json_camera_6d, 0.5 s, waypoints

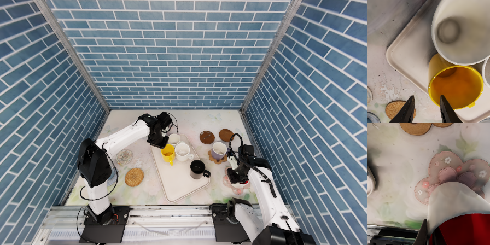R 262 294 686, -3 56 83, 99 -11 11, 6. L -135 138 757, 2 57 82, 94 27 -21, 34. Camera 801, 1 -64 -77
{"right": {"position": [0.262, 0.294, 0.686], "rotation": [-0.153, -0.820, 0.551, 0.988, -0.108, 0.113], "gripper": 0.006}, "left": {"position": [-0.135, 0.138, 0.757], "rotation": [0.345, -0.778, 0.525, 0.939, 0.273, -0.211], "gripper": 0.034}}

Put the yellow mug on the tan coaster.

{"right": {"position": [0.262, 0.292, 0.685], "rotation": [-0.153, -0.822, 0.549, 0.988, -0.109, 0.112], "gripper": 0.000}, "left": {"position": [-0.127, 0.153, 0.790], "rotation": [0.342, -0.800, 0.493, 0.938, 0.263, -0.224], "gripper": 0.036}}
